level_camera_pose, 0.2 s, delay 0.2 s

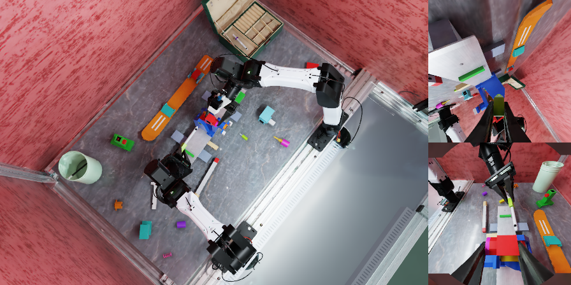R 3 1139 325, -51 49 -71, -81 2 59, 47. L -117 1183 215, 12 61 78, -71 -50 50, 14. Camera 1323, 0 98 20, 100 0 0
R501785331449549429419502559047 L471796304512561578429450550014

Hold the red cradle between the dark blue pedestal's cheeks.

R501785331449549429419502559002 L472796306512561578429451550000
